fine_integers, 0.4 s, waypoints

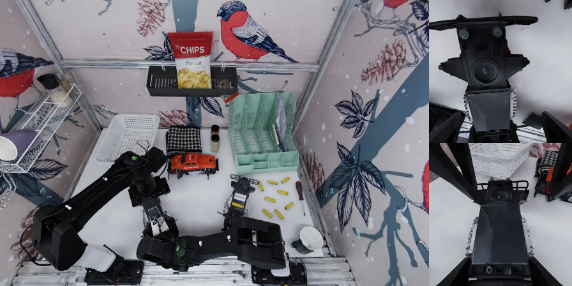R 150 156 109, 77 44 -47, 48 -88 -5, 62. L 225 178 153, 2 -1 -100, 44 -90 2, 86. Camera -117 -41 903, 64 -2 -77, 1 -100 3
14963,15619,10935,-23994,-5760,-14233,6178,22485,17847,15315,30454,7117,254,8610

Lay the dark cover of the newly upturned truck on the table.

14772,13962,8440,-24933,-6819,-14094,2063,21665,18221,15112,30698,7173,-260,8696
